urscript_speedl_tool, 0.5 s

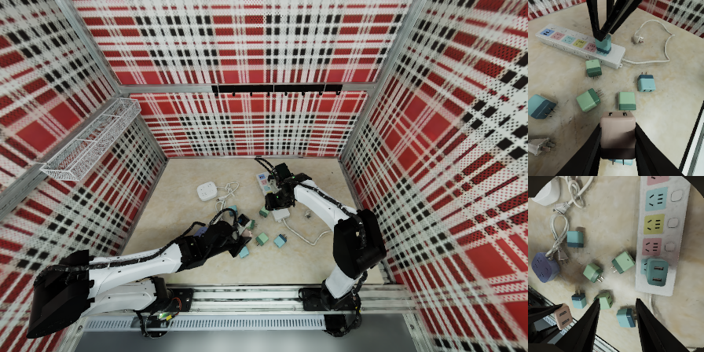R 31 671 382, -36 92 16, 90 29 33, 49. L -78 693 258, 59 65 47, 66 -7 -75, 39. Camera 796, 0 77 64, 100 1 0

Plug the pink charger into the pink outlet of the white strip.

speedl(in_tool([-0.010, -0.081, -0.017, 0.38, -0.13, 0.08]), a=5) # right
rq_move(121) # right
speedl(in_tool([0.064, -0.094, 0.009, -0.11, 0.38, 0.11]), a=5) # left
rq_move(255) # left
